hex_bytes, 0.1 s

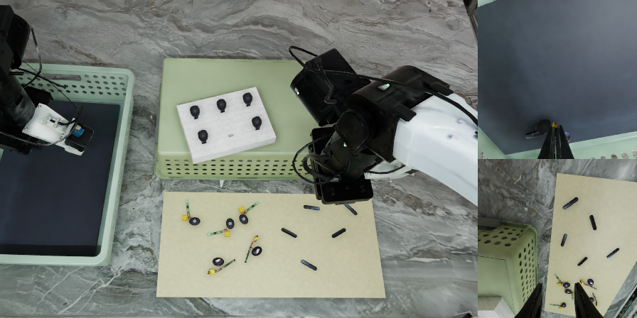R 163 595 253, 0 100 10, 11 9 -99, 33. L -297 663 343, 0 100 0, -29 0 -96, 3. Camera 712, 5 90 44, 100 -6 0

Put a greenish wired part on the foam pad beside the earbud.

800800800800800800A5F7FB7FC8257FD801816FFF
